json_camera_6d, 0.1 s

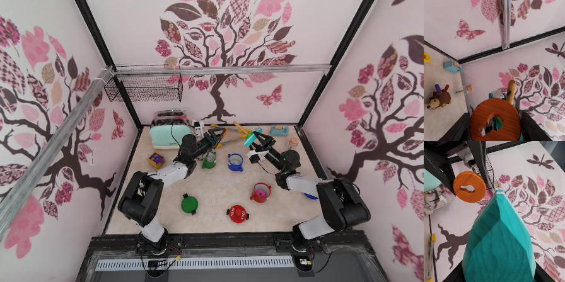R 188 -14 786, -69 -68 25, 35 -61 -71, 58. L 46 -35 805, 78 -52 34, 13 -40 -91, 54. Camera 879, -1 -65 -76
{"right": {"position": [0.188, -0.014, 0.786], "rotation": [-0.631, 0.400, -0.665, 0.354, -0.614, -0.705], "gripper": 0.058}, "left": {"position": [0.046, -0.035, 0.805], "rotation": [-0.609, -0.754, 0.248, 0.126, -0.400, -0.908], "gripper": 0.054}}

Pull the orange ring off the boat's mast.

{"right": {"position": [0.187, -0.015, 0.787], "rotation": [-0.633, 0.394, -0.666, 0.357, -0.615, -0.703], "gripper": 0.017}, "left": {"position": [0.089, -0.019, 0.790], "rotation": [-0.503, -0.827, 0.253, 0.073, -0.333, -0.940], "gripper": 0.072}}
